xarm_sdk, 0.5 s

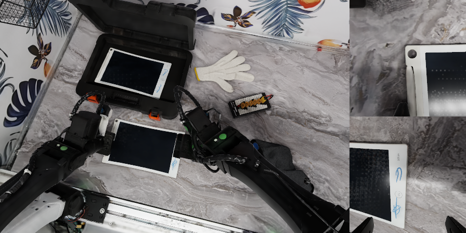R 226 -3 64, 4 29 -96, 6 -96 -29, 79. L 226 277 14, 46 -3 -89, -5 -100 0, 0. Camera 93 9 752, 32 8 -94, 23 -97 0
right.set_servo_cartesian([226.3, -2.7, 63.7, -163.2, -3.1, 3.0])
right.set_gripper_position(722)
left.set_servo_cartesian([226.3, 277.1, 14.2, 179.9, -27.7, -3.0])
left.set_gripper_position(0)

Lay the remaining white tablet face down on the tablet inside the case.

right.set_servo_cartesian([221.1, 0.2, 59.5, -163.5, -2.1, 3.4])
right.set_gripper_position(727)
left.set_servo_cartesian([222.1, 231.7, 14.9, 179.2, -19.5, -3.8])
